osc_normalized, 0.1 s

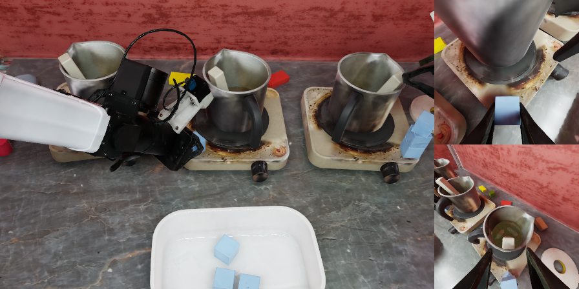R 439 -312 204, 66 54 -53, 65 -75 5, 47. L 398 64 62, 50 -51 -70, -72 -70 0, 29. Camera -85 29 599, 67 -2 -74, 0 -100 2

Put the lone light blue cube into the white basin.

[0.000, 0.000, 0.000, 0.000, 0.000, 0.000, -0.06, -0.017, -0.011, 0.049, 0.005, 0.003, -0.018, 0.69]
